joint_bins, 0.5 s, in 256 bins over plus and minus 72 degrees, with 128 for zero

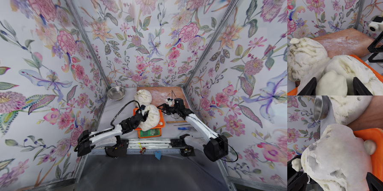R joints 17 65 47 -24 -41 44, 258 -105 205, 34 80 -49, 6 -54 -84, 92. L joints -63 58 38 2 -31 -9, 230 42 245, 84 -48 -26, -50 -86 -1, 55. Camera -127 59 893, 63 0 -78, 0 -100 0

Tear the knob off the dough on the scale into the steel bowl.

128 128 128 128 128 128 254 129 127 128 128 129 128 115
